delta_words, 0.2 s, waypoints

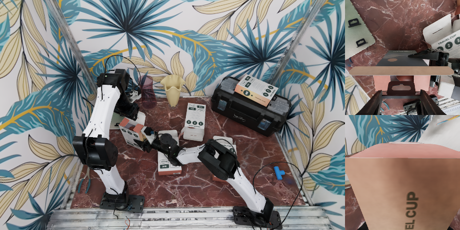R -180 774 457, -89 3 45, 45 1 89, 56. L -204 634 483, 6 99 12, 90 0 -43, 51. Camera 883, 0 79 61, 100 0 0

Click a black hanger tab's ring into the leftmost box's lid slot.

R right 0 tipaway 0 close 2 L right 1 up 3 near 1 tipaway 0 close 7
